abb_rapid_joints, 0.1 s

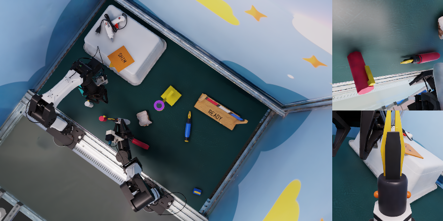R joints 71 103 27 74 23 -25, 207 67 148, 69 72 -5, 67 -60 44, 26. L joints 0 100 74 -84 36 -19, 237 206 138, -27 -59 -76, 49 -77 41, 53. Camera 313 -144 1471, 6 4 -100, 58 -81 0
T_ROB_R: MoveAbsJ [70.6,102.6,26.6,73.8,23.0,-25.4], vmax, fine, tool0;
T_ROB_R: g_MoveTo 26.3;
T_ROB_L: MoveAbsJ [0.3,99.5,74.1,-84.3,36.1,-18.7], vmax, fine, tool0;
T_ROB_L: g_MoveTo 53.2;

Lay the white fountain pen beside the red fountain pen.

T_ROB_R: MoveAbsJ [70.4,102.6,26.5,73.7,22.7,-25.8], vmax, fine, tool0;
T_ROB_R: g_MoveTo 0.0;
T_ROB_L: MoveAbsJ [-9.6,105.7,75.5,-79.6,52.6,-33.8], vmax, fine, tool0;
T_ROB_L: g_MoveTo 53.7;
